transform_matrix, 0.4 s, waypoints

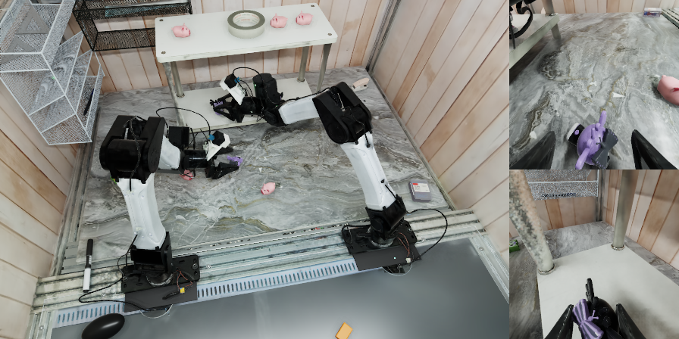R 500 90 112, 43 88 -23, 90 -44 1, 39. L 320 73 42, 11 -93 -34, -99 -11 -3, 69. Camera -285 108 831, 57 -10 -81, -17 -99 0
right matrix: 0.095 0.899 0.427 0.500 0.208 -0.437 0.875 0.090 0.974 0.006 -0.228 0.112; gripper: 0.039
left matrix: 0.005 -0.994 0.110 0.320 -0.339 -0.106 -0.935 0.073 0.941 -0.033 -0.338 0.042; gripper: 0.069

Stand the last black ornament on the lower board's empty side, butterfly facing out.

right matrix: 0.092 0.903 0.420 0.497 0.205 -0.430 0.879 0.091 0.974 0.006 -0.224 0.114; gripper: 0.027
left matrix: 0.028 -0.997 0.077 0.316 -0.327 -0.082 -0.942 0.070 0.945 0.001 -0.328 0.039
